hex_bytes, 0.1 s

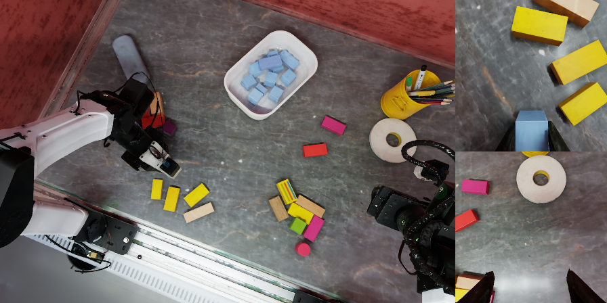R 363 643 45, 19 86 47, 93 -1 -37, 72. L -156 756 141, 37 88 -30, -61 -1 -79, 29. Camera 786, 1 97 22, 100 -1 0

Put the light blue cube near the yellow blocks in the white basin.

80080080080080080033F84378B7AA83481B7ABCCD
